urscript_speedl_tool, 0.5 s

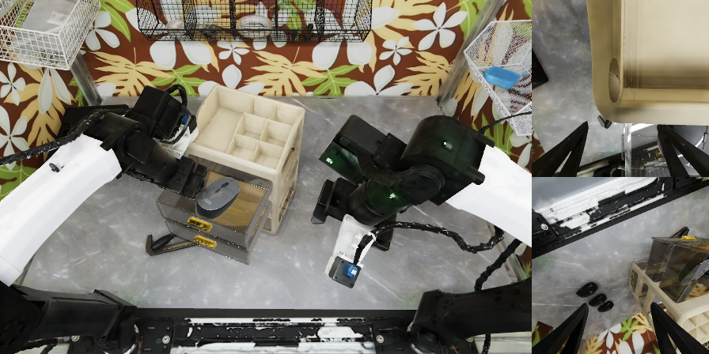R 123 511 275, -24 96 16, -90 -28 33, 77. L -175 568 415, 12 92 36, 93 2 -37, 91. Camera 761, 0 80 60, 100 0 0

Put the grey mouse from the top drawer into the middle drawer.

speedl(in_tool([0.000, 0.001, -0.001, 0.00, 0.00, 0.01]), a=5) # right
rq_move(47) # right
speedl(in_tool([0.003, 0.000, -0.002, 0.00, 0.01, 0.00]), a=5) # left
rq_move(9) # left
